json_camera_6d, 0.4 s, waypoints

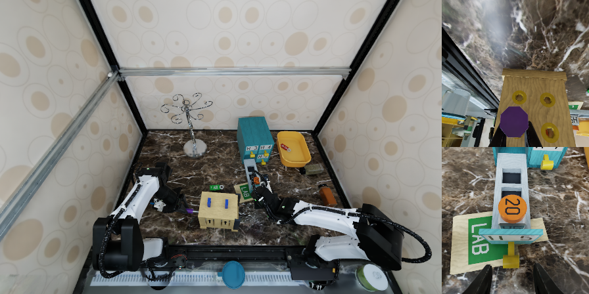R 188 220 862, -5 -11 99, 100 -8 4, 42. L -151 264 775, 51 65 56, 10 -69 72, 17. Camera 883, 1 -65 -76
{"right": {"position": [0.188, 0.220, 0.862], "rotation": [-0.078, -0.990, -0.119, 0.996, -0.083, 0.043], "gripper": 0.042}, "left": {"position": [-0.151, 0.264, 0.775], "rotation": [-0.858, 0.308, 0.412, 0.096, -0.692, 0.716], "gripper": 0.017}}

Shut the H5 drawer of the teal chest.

{"right": {"position": [0.188, 0.214, 0.860], "rotation": [-0.065, -0.987, -0.147, 0.996, -0.073, 0.054], "gripper": 0.042}, "left": {"position": [-0.151, 0.264, 0.775], "rotation": [-0.858, 0.309, 0.411, 0.095, -0.691, 0.717], "gripper": 0.000}}
